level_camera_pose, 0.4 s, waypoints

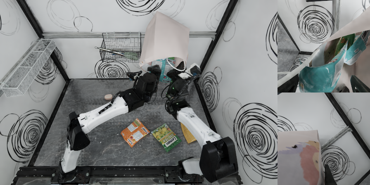R 221 441 548, 37 -30 88, 80 59 -13, 4. L 90 496 536, 35 14 93, 7 -99 12, 88. Camera 879, 0 77 64, 100 0 0
R555610387537470588580559487004 L522624384535514593507401512088

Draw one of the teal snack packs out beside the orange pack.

R557615390538489592578557475001 L522623384534512593505401511088
